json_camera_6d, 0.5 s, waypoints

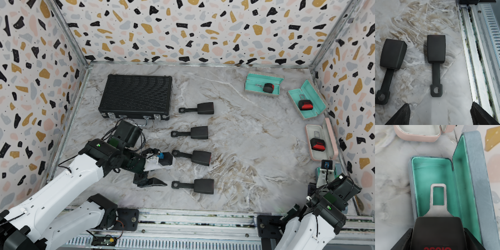R 485 230 766, 56 4 83, 83 3 -56, 51. L -74 158 710, 72 42 55, -7 84 -54, 65. Camera 823, 0 -51 -86
{"right": {"position": [0.485, 0.230, 0.766], "rotation": [0.043, -0.999, 0.015, 0.830, 0.028, -0.557], "gripper": 0.051}, "left": {"position": [-0.074, 0.158, 0.710], "rotation": [0.692, -0.352, -0.631, -0.070, 0.837, -0.543], "gripper": 0.065}}

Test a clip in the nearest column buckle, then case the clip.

{"right": {"position": [0.494, 0.225, 0.766], "rotation": [0.005, -1.000, 0.003, 0.823, 0.002, -0.567], "gripper": 0.010}, "left": {"position": [-0.074, 0.158, 0.710], "rotation": [0.692, -0.352, -0.631, -0.070, 0.836, -0.544], "gripper": 0.068}}
